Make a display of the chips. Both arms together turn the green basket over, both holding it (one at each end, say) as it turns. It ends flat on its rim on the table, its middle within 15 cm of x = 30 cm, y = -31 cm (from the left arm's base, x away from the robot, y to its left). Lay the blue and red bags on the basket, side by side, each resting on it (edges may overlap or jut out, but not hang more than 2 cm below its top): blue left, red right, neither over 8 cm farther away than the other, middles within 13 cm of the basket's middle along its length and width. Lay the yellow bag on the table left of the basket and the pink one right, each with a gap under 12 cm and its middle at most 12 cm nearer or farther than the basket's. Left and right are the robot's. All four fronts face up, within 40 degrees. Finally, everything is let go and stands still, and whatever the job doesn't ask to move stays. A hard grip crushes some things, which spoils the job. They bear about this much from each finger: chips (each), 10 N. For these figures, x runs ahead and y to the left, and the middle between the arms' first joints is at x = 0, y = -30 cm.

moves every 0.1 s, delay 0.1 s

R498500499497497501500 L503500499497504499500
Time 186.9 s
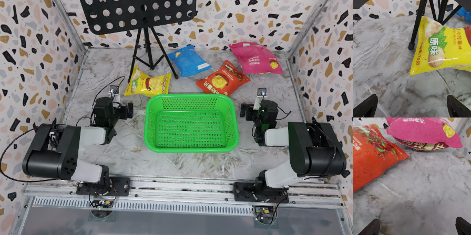C561 R588697378516545588598484490094 L436695380506546589599506490095

R496499499495494502500 L506500498495507498500
R491497498490488504500 L512498496490514496500
R488492499487484506500 L516491497488519494500
R483490497483479509490 L522488494483525491489
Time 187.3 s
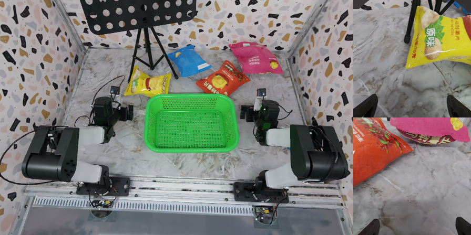C561 R587697377509552585599487498094 L437696379514553583598502483095

R479494491478475512490 L527492487478529488489
R475500483473473516483 L531497479473532483481
R472502477469472520488 L533499472470532479487
R470500472467473524481 L535502467467531475481
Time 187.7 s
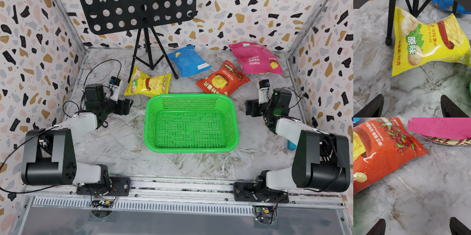C561 R584692378486566573598501519073 L443691379539565565591485461072

R469501468465474528487 L536502463465529472487
R467501463464477531481 L535498461465526469481
R467498460463479534488 L533493461465522467488
R466494459462482536488 L531488462464518466489
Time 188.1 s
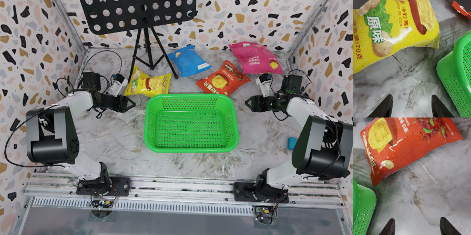C561 R579692374455577545589532533049 L450693372566569529573451452048

R467489460462484537493 L530484463464515466495
R467486461461487537500 L529481466463511466500
R468483462461490537500 L528479468461508467500
R470482465462492533500 L525478472463506470500
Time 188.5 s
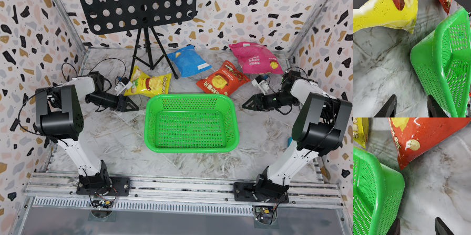C561 R572693368428569512569567527042 L457693365584554497551420468043

R473480468464495530500 L523477476465504473500
R478479474470497524500 L518476481471502479500
R481478479476498520500 L516476485476501483500
R486479486483500515500 L512478491484499488500
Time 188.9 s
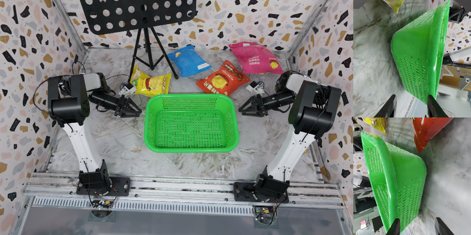C561 R567692361414551490550586507042 L461691359592535479534406492043

R489481491489500511500 L508481495489498491500
R492484494492501508500 L506484497492498493500
R493486496493501507500 L505487498493498494500
R493487496493501506500 L505488499494498495500
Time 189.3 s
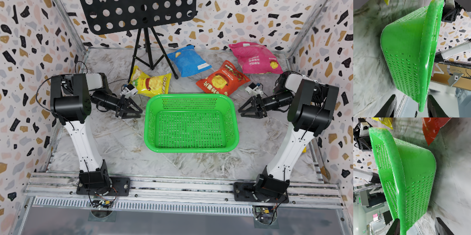C561 R566690360413547488547588505042 L462689359592532479531405495043

R493488497494501506500 L504489499494498495500
R494490496494501505500 L504491499494499496500
R495492496495501503500 L502493498495499497500
R497495497496501502500 L502495498497500499500
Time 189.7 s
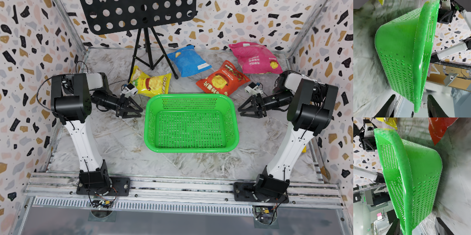C561 R564688360410543488543590501042 L463687359594527479528404500043

R499497498 L501497498
hold
hold
hold
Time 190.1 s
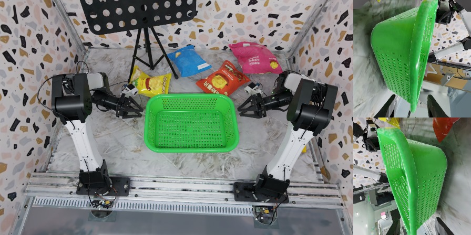C561 R564687360410542487542591500042 L463687358594526478527404501043

hold
R493502498499498501500 L507501500500501499500
R485503497498497502500 L515502500499503498500
R480504496497496502500 L520503500499503497500
R480504496497496503500 L520504501498503497500
R486504496497498502500 L514505502
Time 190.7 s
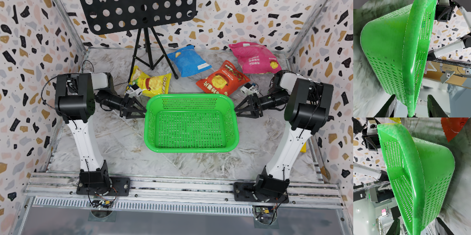C561 R559687359410540483541591501042 L468687357593524474525403501043

R491505497497499502500 L509505503
R495504498498500501466 L505504504499499499465
R496504498498500501466 L503505504500499499465
R498503498498500501483 L501505504500499500482
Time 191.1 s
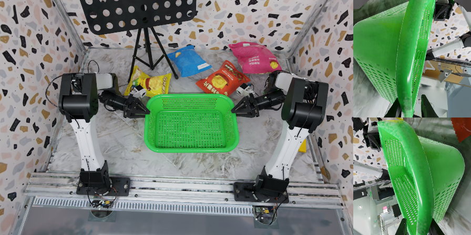C561 R557688359410539481540592500012 L470687357593524472525403501012

R498502498 L500503504
R498493499504501502500 L499494505505498499500
R499484499508501502500 L497485506510498499500
R498473500515501503504 L496475507516498499500
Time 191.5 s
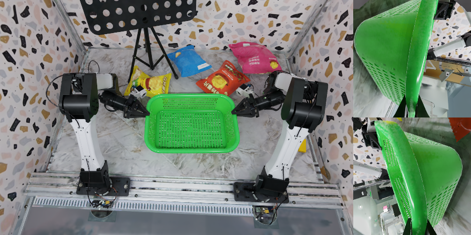C561 R557689359410539480540592500012 L470687356593524472526403501012

R497463500521501503500 L495465507522499499500
R496462501522501504500 L496464507523499499500
R496468501520501504500 L496469507521499499500
R497480500513501504500 L497480506514499499500
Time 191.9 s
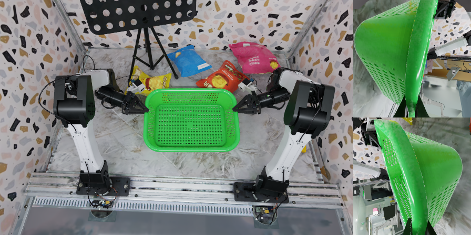C561 R557680359410542487540590516012 L470679357593529475525405484011

R498488500509501504500 L498489505510499498500
R498491500506501503500 L498492505508499498500
R498491500506501503500 L498492505507498498500
R498491500506501503500 L498492505507498498500
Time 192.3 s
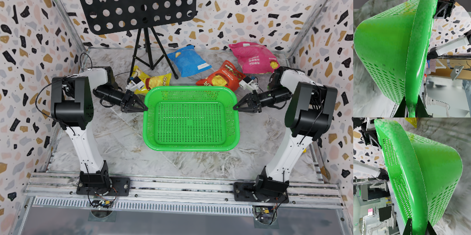C561 R556679359410542488540590519012 L470678357592530476525405481011

R498491500505501503500 L498492505507498498500
R499491500505501503500 L499493505506498498500
R499492501504501503500 L499494505505498498500
R499495501502501502500 L499497505503498498500
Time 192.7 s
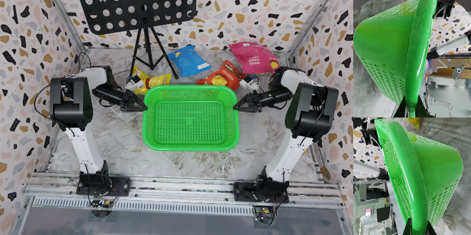C561 R556678359410541490538589523012 L469676357592530477525406477011

R499497501 L500498505
R499498501 L500499505
R500498501 L500499504
R500498500 L501499504
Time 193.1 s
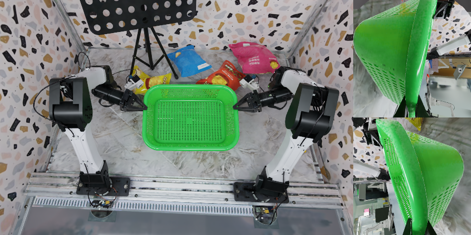C561 R556678359409541490538589524012 L469676357593530477525406476011

L501499503
L501499503
L501499502
L501499502
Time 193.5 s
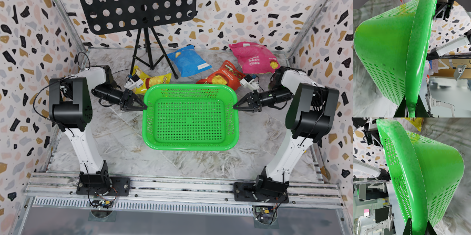C561 R556677359409541491538590524012 L469676358593530479524406475011

hold
hold
hold
L500502498
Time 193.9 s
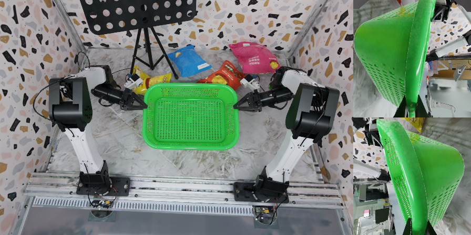C561 R556677359409540491538590524012 L469675359594529480523406475011

L500502498
L500502498
L500502498
L500502498
R499495499504499500500 L500497498504501501500
R499490499509499501500 L499493499510501501500
R498482499519498501500 L498485499519502501500
R497476499527497502500 L497479499528502501500
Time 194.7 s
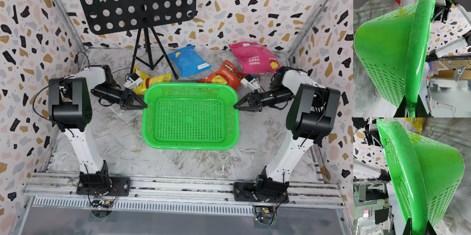C561 R556674358409541495538588530012 L469672359594530482523408468011

R496474500533496502500 L496478499534502500500
R496477500535496503500 L496480500536502500500
R496481501536495502500 L496484500537503500500
R497483502537495502500 L497486501538503500500
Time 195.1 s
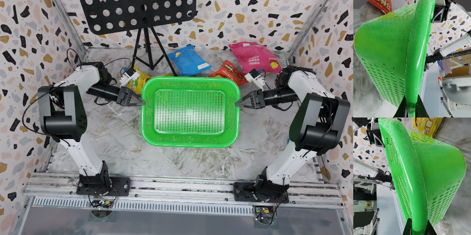C561 R555666357408540504536578551012 L468666358594532489522419446011

R496485503538494501500 L497487501539503500500
R497486503539494500500 L497487501540504500500
R497488503540494500500 L497488501541504501500
R497490504540494499500 L497490500541504501500
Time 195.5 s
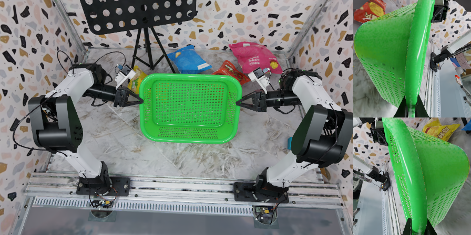C561 R554661355408537513534559573013 L467661357594533498519439423011

R497492504541494498500 L498492499542504501500
R498494505542494497490 L498492499543505502500
R498496505543494497490 L498494499544505502500
R499497506544494496504 L498495499544505503500
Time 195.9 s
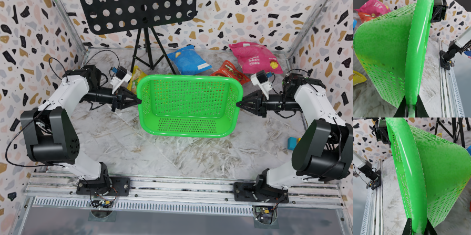C561 R553658353407532520531535588013 L466658355595530506517464408011

R498500505544493495500 L498499499545505503500
R498501505545493494490 L498500499546505504500
R499504505545493493490 L499503498546505505500
R499507505546494493490 L498504498547505506500
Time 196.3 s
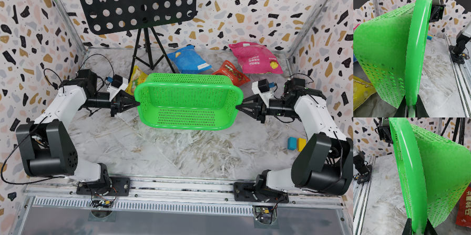C561 R552658350407525526528502596013 L465659352596525514515497401011

R499511504546494492490 L498508499548505507500
R499514504547494490490 L497511499549505507500
R499518504548494488490 L498516498549504509500
R500522504548495487490 L498519497550504510500
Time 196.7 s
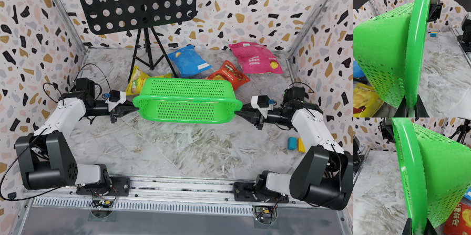C561 R551662347407520530525475594013 L464663349596520519514524404011

R500530502549496486490 L498525495550503512500
R500536501549496484490 L498531494550503514500
R500545498549497482490 L498541491551502516500
R501551496550499480490 L498546490551501517500
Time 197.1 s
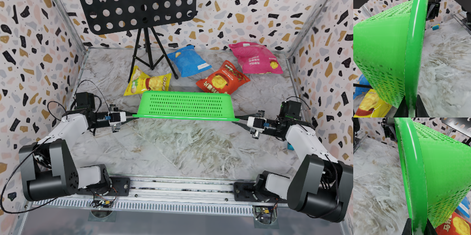C561 R550671341406514532521447582014 L463673343596516524512552416011

R501553495547500479490 L498547489548500518500
R502551496544501479490 L499543490546500518500
R502542502535502480490 L499536494536499517500
R502536504527503482490 L500531497528499515500
